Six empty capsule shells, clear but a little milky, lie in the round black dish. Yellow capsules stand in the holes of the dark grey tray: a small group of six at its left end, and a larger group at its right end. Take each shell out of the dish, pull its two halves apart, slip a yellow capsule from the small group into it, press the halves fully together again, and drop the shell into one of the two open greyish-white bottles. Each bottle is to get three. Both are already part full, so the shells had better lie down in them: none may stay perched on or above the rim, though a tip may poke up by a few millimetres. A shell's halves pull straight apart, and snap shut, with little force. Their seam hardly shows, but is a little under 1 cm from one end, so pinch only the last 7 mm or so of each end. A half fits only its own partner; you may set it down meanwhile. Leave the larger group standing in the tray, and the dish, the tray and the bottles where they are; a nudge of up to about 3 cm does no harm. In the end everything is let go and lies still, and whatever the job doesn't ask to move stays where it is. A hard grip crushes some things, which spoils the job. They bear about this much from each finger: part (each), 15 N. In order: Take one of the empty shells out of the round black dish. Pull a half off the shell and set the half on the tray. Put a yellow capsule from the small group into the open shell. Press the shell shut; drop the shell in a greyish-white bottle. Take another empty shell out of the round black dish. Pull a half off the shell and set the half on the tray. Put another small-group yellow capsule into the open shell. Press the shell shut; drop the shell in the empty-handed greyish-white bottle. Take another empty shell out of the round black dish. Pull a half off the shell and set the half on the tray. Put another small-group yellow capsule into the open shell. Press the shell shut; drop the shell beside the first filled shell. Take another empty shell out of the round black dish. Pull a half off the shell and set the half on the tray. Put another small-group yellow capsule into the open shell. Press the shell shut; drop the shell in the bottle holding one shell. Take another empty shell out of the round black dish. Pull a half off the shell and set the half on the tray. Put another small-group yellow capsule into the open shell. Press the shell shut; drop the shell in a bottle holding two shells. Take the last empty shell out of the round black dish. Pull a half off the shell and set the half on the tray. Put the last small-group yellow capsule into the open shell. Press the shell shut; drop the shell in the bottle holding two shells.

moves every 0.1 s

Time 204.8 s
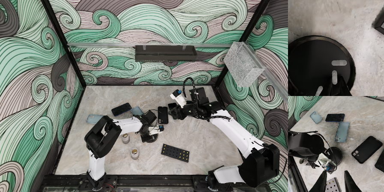C549 R536668363433566533565532569029 L508723349525597508524501403015

L492499499
L495499499
L497499500
L498498500
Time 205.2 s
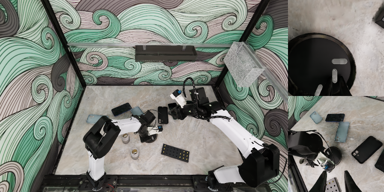C549 R536668363433566533565532569029 L506723348524597507524501403015

hold
hold
L501498501
L502498501
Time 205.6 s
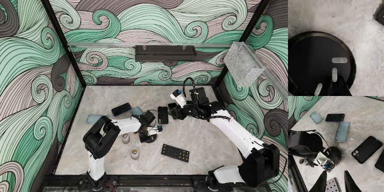C549 R536668363433566533565532569029 L506723348523597507524501403015

L502499502
L502499502
L502499502
L502498502
L502499502500500499494
L502499502500500499494
L502499502
L503499501
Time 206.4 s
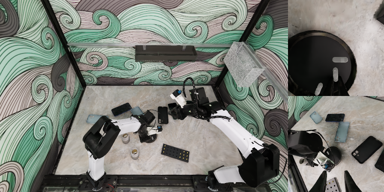C549 R536668363433566533565532569029 L505723348523597507524501403009

L503499501
L503499501
L504494502501500498500
L505490503502500497500
L505485504503500496500
L506482504504500496500
L506479503505497489500
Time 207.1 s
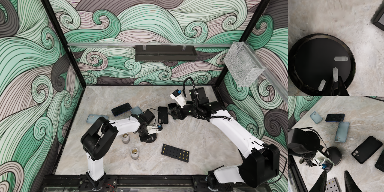C549 R536668363433566533565532569029 L506720349526596510524504403009

L505478502505494483500
L504478500506492478500
L505478501506490475500
L509477502507490474500
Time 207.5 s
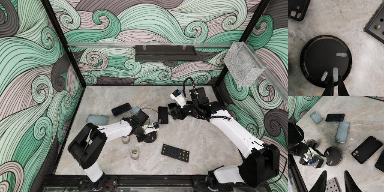C549 R536668363433566533565532569029 L504713348541589519532505405009

L512475504508490473500
R494507495498497499492 L514473506510490472500
R488513491496495497492 L515472507511490471500
R481522485494493496495 L515471507511490472500
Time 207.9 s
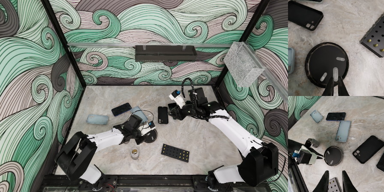C549 R534670362432567530564533570022 L505708347558576530543504410009

R475528479493492495500 L516470509512490473500
R481525482494494496500 L515472509511492477500
R483530482494496495500 L516472509512492478500
R485534485494497494500 L516472508512492479500
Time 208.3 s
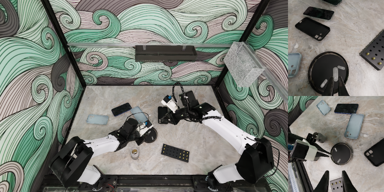C549 R526676356432570520557535574022 L506704348567561542551502414009

R486533487494498494500 L515474507512493480500
R487531490494497494500 L516473508513492480500
R491527494495498494500 L516472509514491480500
R493525495496498494500 L517475508513492481500
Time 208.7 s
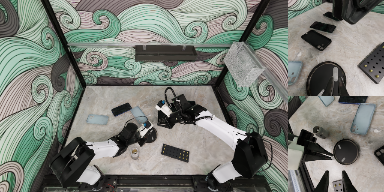C549 R521682353433573513555537575022 L509700348572548550556502417009

R496518497497499495500 L512481508510493485500
R498513498498498495500 L511484508509493486500
R499510499498498495500 L512485507509493487500
R498509499497497495500 L513488505509494488500
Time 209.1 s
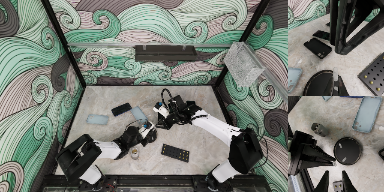C549 R519687352435576509554538575022 L513698349574537556560502420009

R499509498497496495500 L511489504508495489500
R500509496498497496500 L507490505508495489500
R501509495498498496500 L505493504508495489500
R501508494498498497500 L504496503507495490500
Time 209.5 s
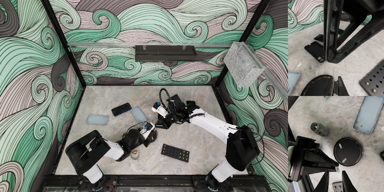C549 R517688353436577506553538575022 L515698350574530560562502422009

R502507495499499497500 L503493502506496491500
R503507495499499497500 L503488502505497492500
R503506495499499497500 L502486502505498493500
R503506496499499497500 L502491500503499495500
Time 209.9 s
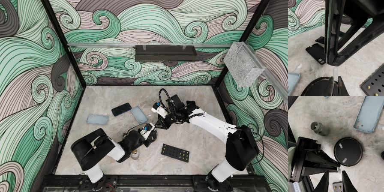C549 R517688352436577506553538576022 L516698350574525562564502423009

R503506496499499497500 L502493499503499496500
R504505496 L501495499502499496500
R503505497 L501496499502499497500
R503504498 L500498500
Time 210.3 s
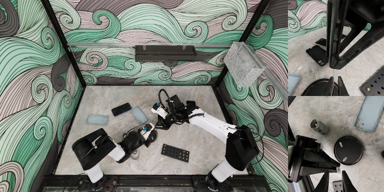C549 R517689352438578505553538576022 L516697350574523563565502424009

R502503499 L500498501
R501502499 L500499500
R501502500
hold
